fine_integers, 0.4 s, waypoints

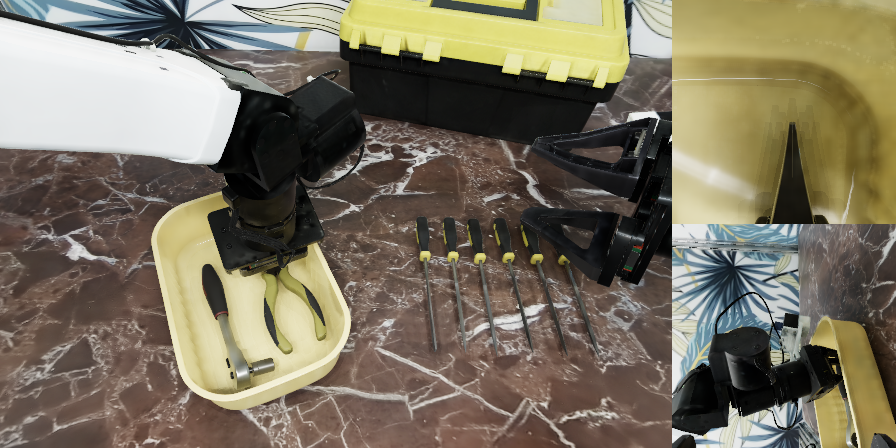R 272 -173 183, 51 85 -16, -2 -17 -99, 81. L 304 80 27, 22 11 -97, 41 -91 0, 21. Camera -9 -10 481, 63 3 -78, 3 -100 -1
27236,-17299,18342,-17006,4111,-4486,8128,30444,8014,2680,-29926,-6442,-3757,2052

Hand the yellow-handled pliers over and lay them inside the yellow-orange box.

27233,-17298,18334,-17038,4131,-4461,8182,30351,8341,2228,-29882,-6355,-3689,0
